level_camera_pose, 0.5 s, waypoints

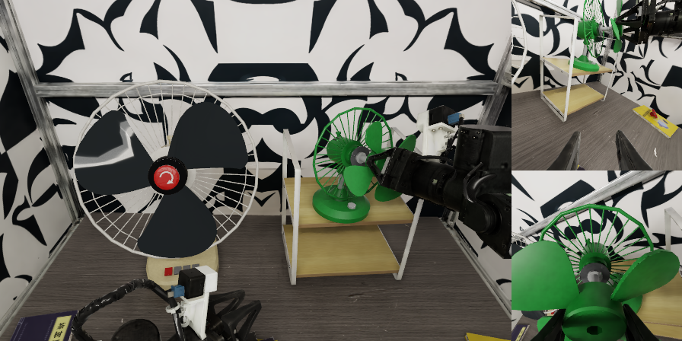R 235 310 526, -37 25 90, 87 42 24, 54. L -16 466 352, 73 -5 69, 66 -23 -71, 35. Camera 671, 0 52 85, 100 0 0
R559578382463525590587542524054 L496616338573495569566477429035

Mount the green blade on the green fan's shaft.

R557578385463524590587542524042
